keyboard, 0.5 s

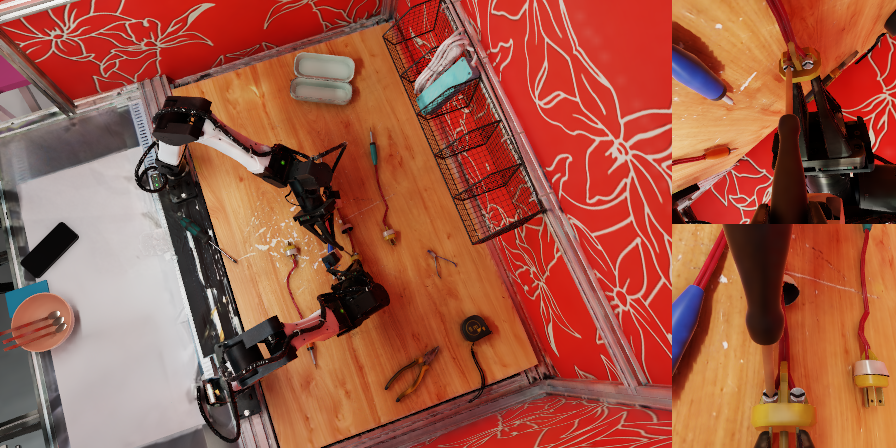R 61 1351 248, 11 61 79, 78 -54 31, 14. L -13 1287 309, 43 49 -76, 79 -62 4, 18. Camera 1400, 1 97 26, 100 -1 0

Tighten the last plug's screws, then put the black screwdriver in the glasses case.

R> f1 x6 L> r1 s3 i16 e19 l7 x13
